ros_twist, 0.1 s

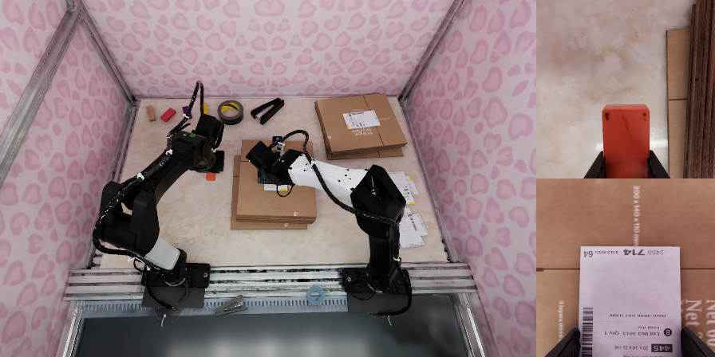R 325 8 85, 50 0 -87, 1 -100 0, 74. L 326 220 116, 32 1 -95, -1 -100 -1, 29. Camera -158 34 941, 48 0 -88, 3 -100 1

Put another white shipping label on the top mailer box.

right_twist: {linear: {x: -0.007, y: -0.012, z: 0.010}, angular: {x: -0.05, y: 0.05, z: -0.02}}
right_gripper: {position: 0.094}
left_twist: {linear: {x: 0.000, y: 0.000, z: 0.000}, angular: {x: 0.00, y: 0.00, z: 0.00}}
left_gripper: {position: 0.012}
